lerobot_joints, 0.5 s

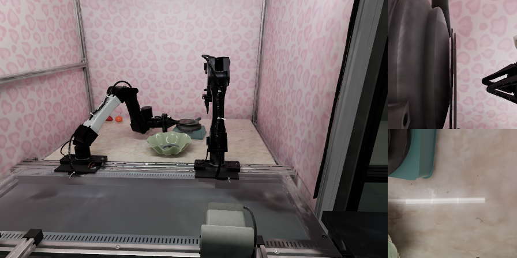R joints 6 105 99 -84 -2 4, 336 -266 172, -2 4 -100, 2 -100 -4, 27. L joints -29 142 69 78 55 -94, 393 -72 87, 10 -99 4, 1 4 100, 2. Camera -998 -292 536, 94 8 -33, 9 -100 0
{"right_j1.pos": 5.7, "right_j2.pos": 105.0, "right_j3.pos": 98.7, "right_j4.pos": -84.0, "right_j5.pos": -2.1, "right_j6.pos": 4.2, "right_grip.pos": 29, "left_j1.pos": -29.2, "left_j2.pos": 141.8, "left_j3.pos": 68.5, "left_j4.pos": 77.8, "left_j5.pos": 55.4, "left_j6.pos": -94.3, "left_grip.pos": 2}

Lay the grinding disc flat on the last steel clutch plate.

{"right_j1.pos": 5.7, "right_j2.pos": 105.0, "right_j3.pos": 98.7, "right_j4.pos": -84.0, "right_j5.pos": -2.1, "right_j6.pos": 4.2, "right_grip.pos": 29, "left_j1.pos": -29.2, "left_j2.pos": 141.9, "left_j3.pos": 68.6, "left_j4.pos": 77.5, "left_j5.pos": 54.9, "left_j6.pos": -94.4, "left_grip.pos": 18}
